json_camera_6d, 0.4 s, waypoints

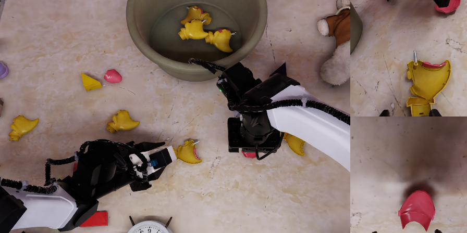R 161 66 832, 4 40 91, 100 0 -5, 51. L -28 82 834, 74 -29 61, 37 93 -2, 37. Camera 850, -4 -39 -92
{"right": {"position": [0.161, 0.066, 0.832], "rotation": [0.020, -0.916, 0.401, 0.999, 0.002, -0.045], "gripper": 0.051}, "left": {"position": [-0.028, 0.082, 0.834], "rotation": [0.563, -0.242, -0.791, 0.374, 0.927, -0.017], "gripper": 0.037}}

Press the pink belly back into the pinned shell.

{"right": {"position": [0.162, 0.068, 0.832], "rotation": [0.020, -0.915, 0.404, 0.999, 0.001, -0.047], "gripper": 0.052}, "left": {"position": [-0.020, 0.093, 0.860], "rotation": [0.563, -0.219, -0.797, 0.346, 0.938, -0.013], "gripper": 0.037}}
